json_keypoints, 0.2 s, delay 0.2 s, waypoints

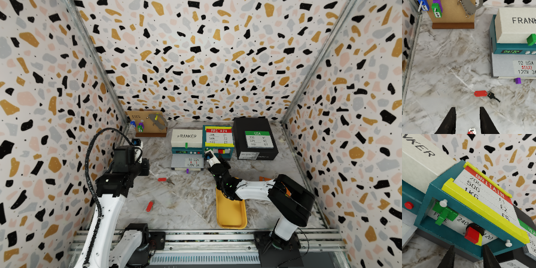R 367 -45 140, 97 4 -26, 17 -82 54, 32. L 269 303 248, 70 0 -72, 0 -100 0, 27. Camera -100 59 905, 63 -2 -78, -1 -100 2
{"right": {"points": [250.6, -49.4, 170.4, 362.0, -23.6, 125.6, 371.1, -66.6, 154.0]}, "left": {"points": [185.6, 303.2, 334.4, 269.1, 279.5, 248.3, 269.0, 326.9, 248.2]}}

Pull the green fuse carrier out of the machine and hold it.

{"right": {"points": [256.8, -23.3, 149.2, 370.4, 0.2, 109.1, 373.1, -50.5, 120.5]}, "left": {"points": [184.2, 302.7, 333.0, 268.5, 279.4, 247.5, 268.4, 326.9, 247.7]}}
